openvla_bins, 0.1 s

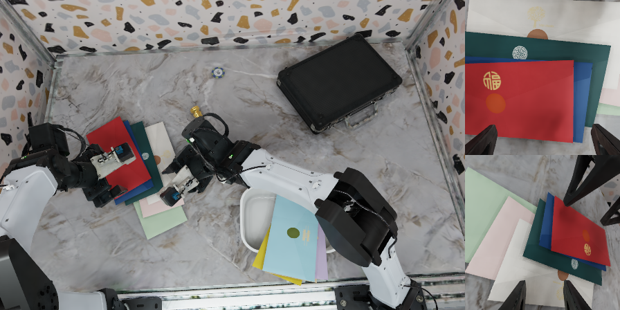R -151 54 791, -76 28 59, -54 -78 -32, 34. L -293 51 801, 33 7 94, 50 83 -24, 85. Camera 828, 0 -38 -93

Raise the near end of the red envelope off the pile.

123 124 138 138 115 127 101 128 128 128 128 128 128 255
